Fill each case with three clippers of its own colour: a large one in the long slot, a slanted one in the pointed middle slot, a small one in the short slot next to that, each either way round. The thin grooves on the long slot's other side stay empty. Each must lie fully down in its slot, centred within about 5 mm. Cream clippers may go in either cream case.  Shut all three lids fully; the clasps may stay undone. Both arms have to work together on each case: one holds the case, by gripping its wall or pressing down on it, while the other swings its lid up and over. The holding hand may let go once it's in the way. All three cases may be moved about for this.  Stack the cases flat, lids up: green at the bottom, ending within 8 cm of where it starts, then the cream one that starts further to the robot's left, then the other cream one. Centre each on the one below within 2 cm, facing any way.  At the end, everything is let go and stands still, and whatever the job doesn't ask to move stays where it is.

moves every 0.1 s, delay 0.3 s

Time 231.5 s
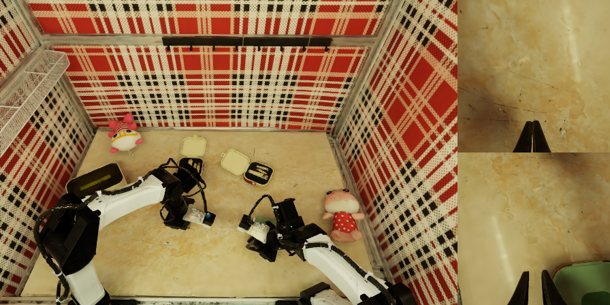C550 R521712330440579516539511591013 L469709342514599491470495405000

R470492590509544496500 L480482502506505502500
R471493586509543497500 L490484502505504499500
R473494584510542498500 L496483502505502497500
R474493583512542499500 L498483502504501496500
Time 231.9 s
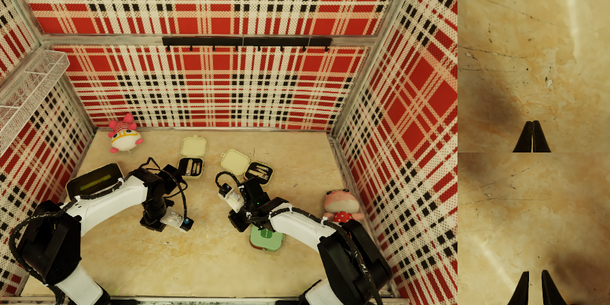C550 R508712356457584534569507572013 L451708342497600495466494406000

R475495580512541500500 L499483502504501495500
R477497577512540500500 L499483502504501495500
R479500573513539500500 L500485501504500495500
R481503571514538500500 L502490500502500496500
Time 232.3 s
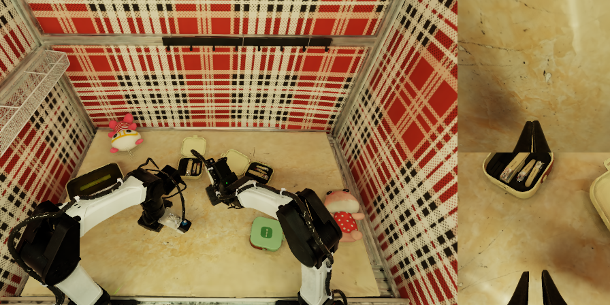C550 R494711381473581551590502544013 L449708342494600495464494407000

R491507554512532500500 L503495500
R500510539509526499500 L502500500
R512509520506519497500 L502500501
R514504512505513497500 L502500501
